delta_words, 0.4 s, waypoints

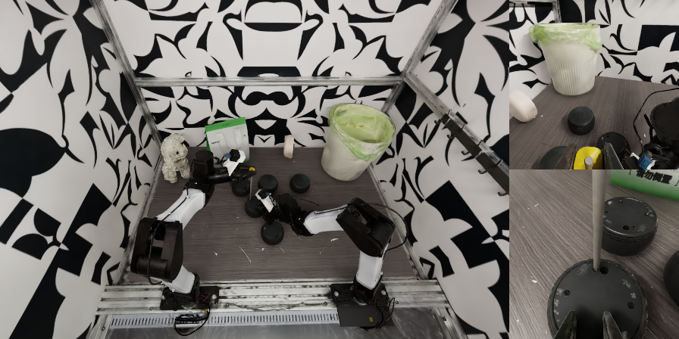R 39 842 465, -68 51 52, 61 0 79, 22. L 4 629 499, 95 11 29, 28 2 -96, 22. Camera 898, 2 78 63, 100 -2 0

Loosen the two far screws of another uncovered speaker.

R right 5 down 13 near 10 tipnear 2 ccw 1 tipright 2 close 1 L left 2 down 1 away 4 tipnear 2 ccw 1 close 22
